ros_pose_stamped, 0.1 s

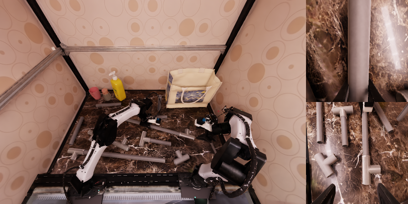R 216 -339 169, 21 62 -76, 94 -34 -1, 65. L 356 -54 15, -14 -33 -94, -94 33 3, 26. Camera -55 -51 795, 64 -4 -77, -6 -100 1
right_pose: {position: {x: 0.2158, y: -0.3393, z: 0.1689}, orientation: {x: -0.767, y: -0.537, z: -0.283, w: 0.206}}
right_gripper: {position: 0.0654}
left_pose: {position: {x: 0.3565, y: -0.0537, z: 0.0153}, orientation: {x: 0.570, y: -0.802, z: 0.094, w: 0.154}}
left_gripper: {position: 0.0265}

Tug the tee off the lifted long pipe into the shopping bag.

right_pose: {position: {x: 0.2155, y: -0.3390, z: 0.1690}, orientation: {x: -0.768, y: -0.537, z: -0.283, w: 0.206}}
right_gripper: {position: 0.0658}
left_pose: {position: {x: 0.3601, y: -0.0569, z: 0.0456}, orientation: {x: 0.564, y: -0.803, z: 0.123, w: 0.146}}
left_gripper: {position: 0.0000}
